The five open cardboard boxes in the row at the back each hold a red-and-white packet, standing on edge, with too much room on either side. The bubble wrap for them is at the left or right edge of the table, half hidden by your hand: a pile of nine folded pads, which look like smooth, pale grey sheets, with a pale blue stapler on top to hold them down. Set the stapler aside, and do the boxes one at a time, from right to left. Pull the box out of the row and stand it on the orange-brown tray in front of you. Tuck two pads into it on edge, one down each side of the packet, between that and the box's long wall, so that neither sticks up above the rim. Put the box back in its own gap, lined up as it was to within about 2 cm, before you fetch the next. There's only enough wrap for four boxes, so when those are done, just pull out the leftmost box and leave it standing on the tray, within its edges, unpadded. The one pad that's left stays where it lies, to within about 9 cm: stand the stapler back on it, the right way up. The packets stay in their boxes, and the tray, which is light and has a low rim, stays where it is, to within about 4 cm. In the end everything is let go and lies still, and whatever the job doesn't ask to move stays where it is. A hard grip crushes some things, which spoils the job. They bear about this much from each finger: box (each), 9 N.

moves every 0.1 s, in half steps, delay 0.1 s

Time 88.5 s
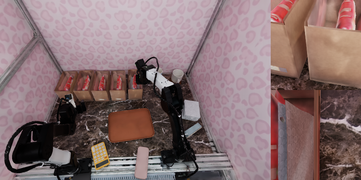C552 R522691416495592540600504505012 L401691374482544588598503519094

R504394482506496501500
R539398468510496504500
R573406454511496505500
R599420439508498502500
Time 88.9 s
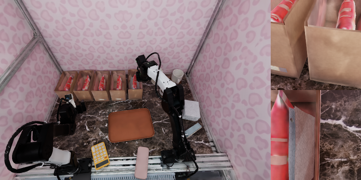C552 R524682414493591540600504507012 L401691374482544588598503519094

R603422448510500504500
R572438462511500502500
R545458469506500501500
R520470482
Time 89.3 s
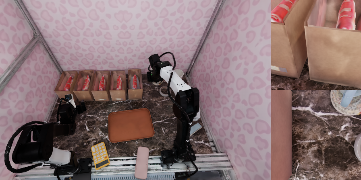C552 R541674406495591541600504503012 L401691374482544588598503519094

R505474489
R499472490506498501500
R499472490506498501500
R501472491506498501500
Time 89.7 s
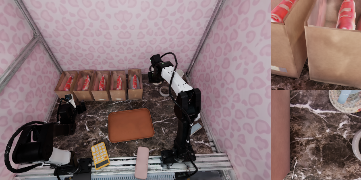C552 R542675405494591540600505504012 L401691374482544588598503519094

R501470491506498501500
R500472493506500501500
R500480496
R502492497
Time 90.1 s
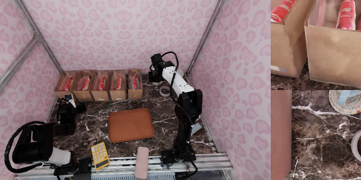C552 R542671405493590543600506505012 L401691374482544588598503519094

hold
R501506498
R501506498
R500506500
R500504500
R500504500
R502504501
R502504501
R502504501
hold
R517506496500504493487 L501510487489500498500
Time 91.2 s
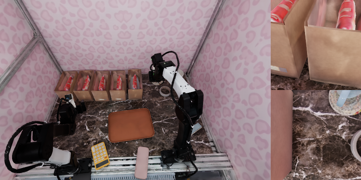C552 R542670404493590543600506505012 L401691374482544588598503519094

R529510492500506488487 L504520474479500496500
R563520473497512482500 L504502455472498497500
R589520459499518476500 L502480443469496497500
R619514444502524471500 L508436441471494498500
